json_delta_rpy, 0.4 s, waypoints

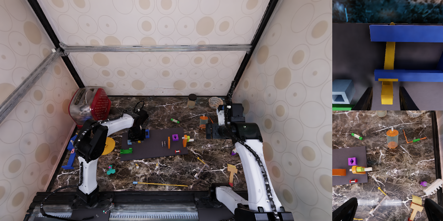R 250 -309 267, 52 0 -86, 0 -100 0, 95. L 325 113 31, -1 1 -100, 10 -99 -1, 39. Camera -127 -56 885, 64 -1 -77, -1 -100 0

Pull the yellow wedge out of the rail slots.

{"right": {"position": {"x": -0.2, "y": 0.0, "z": -0.1}}, "left": {"position": {"x": 3.9, "y": -1.3, "z": -1.6}, "rotation": {"roll": 0.2, "pitch": -1.1, "yaw": -0.4}, "grip": 0.40}}
